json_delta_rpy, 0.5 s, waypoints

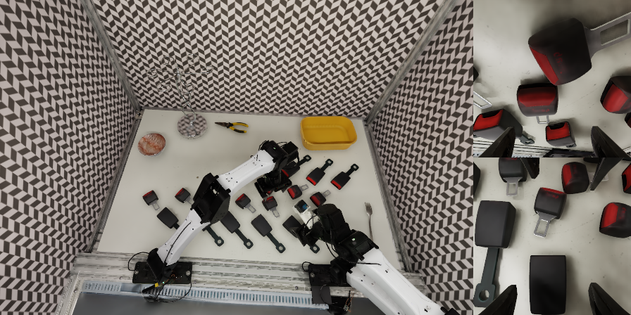R 164 -177 67, 47 45 -76, 69 -72 0, 73. L 276 -91 70, -18 -14 -97, 41 -91 6, 72. Camera -117 49 971, 53 0 -85, 1 -100 0

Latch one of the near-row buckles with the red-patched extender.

{"right": {"position": {"x": -0.2, "y": -0.6, "z": -0.2}, "rotation": {"roll": -0.3, "pitch": 0.1, "yaw": 0.0}}, "left": {"position": {"x": -8.0, "y": 6.8, "z": -4.8}, "rotation": {"roll": 2.4, "pitch": 2.2, "yaw": 0.2}, "grip": 0.75}}
